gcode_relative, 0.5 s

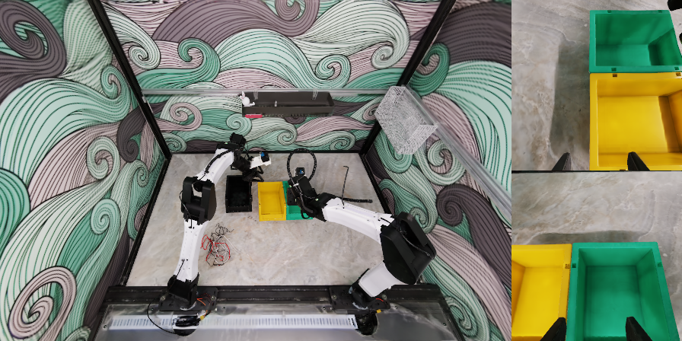R 375 -106 138, 74 5 -67, 4 -100 -4, 46. L 466 36 134, 0 -71 -70, -100 -2 2, 44. Camera -129 61 880, 64 0 -76, 0 -100 0

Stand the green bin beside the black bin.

T1 G91 G1 X-6.7 Y-40.3 Z-0.4 A-0.5 B0.3 C-0.1 S46.2
T2 G91 G1 X-0.5 Y2.0 Z-0.6 A0.0 B0.0 C0.0 S44.0
